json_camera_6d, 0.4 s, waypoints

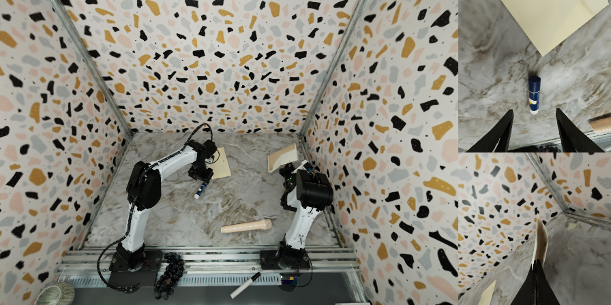R 318 54 965, 15 -72 67, 71 55 44, 2. L -137 141 924, -2 64 77, 91 33 -25, 62. Camera 884, 2 -63 -77
{"right": {"position": [0.318, 0.054, 0.965], "rotation": [0.687, -0.415, -0.596, 0.711, 0.552, 0.435], "gripper": 0.002}, "left": {"position": [-0.137, 0.141, 0.924], "rotation": [0.412, -0.695, 0.589, 0.911, 0.328, -0.250], "gripper": 0.062}}

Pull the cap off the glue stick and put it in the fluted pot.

{"right": {"position": [0.258, 0.027, 0.947], "rotation": [0.479, -0.572, -0.666, 0.878, 0.323, 0.354], "gripper": 0.000}, "left": {"position": [-0.131, 0.161, 0.967], "rotation": [0.445, -0.692, 0.569, 0.896, 0.355, -0.268], "gripper": 0.061}}
